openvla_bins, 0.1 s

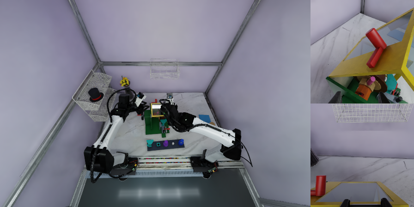R 80 -6 700, -8 -56 83, 100 -6 6, 30. L -66 12 754, 78 -14 61, 56 60 -57, 39. Camera 892, 1 -62 -78

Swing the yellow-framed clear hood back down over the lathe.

129 140 131 128 128 128 53 128 134 124 124 119 128 107
